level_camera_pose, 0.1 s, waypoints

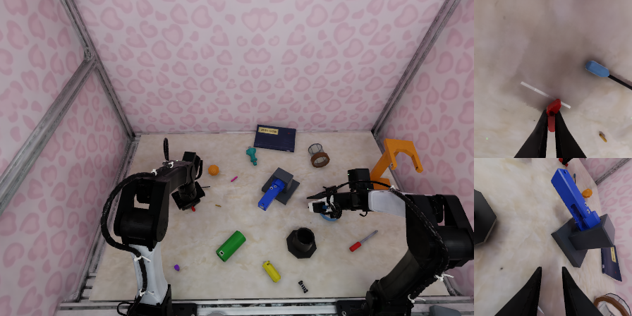R 266 819 457, -73 61 30, -15 -57 80, 30. L -178 858 469, -4 100 7, 84 0 54, 11. Camera 871, 0 78 63, 100 0 0
R566705364427561530485443580030 L456714367496600507584500554011

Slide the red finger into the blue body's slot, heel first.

R565702363426561530485443581025 L456712367496600507584500554000
